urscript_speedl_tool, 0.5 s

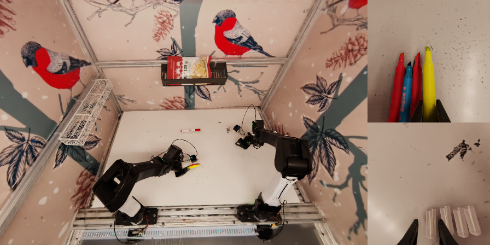R 352 852 526, -33 87 37, 74 -1 67, 27. L 11 841 348, 59 78 20, 26 5 -96, 14. Camera 881, -1 77 64, 100 1 0

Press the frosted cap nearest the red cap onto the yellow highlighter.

speedl(in_tool([0.001, 0.001, 0.000, 0.00, 0.01, 0.00]), a=5) # right
rq_move(180) # right
speedl(in_tool([0.001, 0.001, 0.000, 0.00, 0.00, 0.00]), a=5) # left
rq_move(255) # left
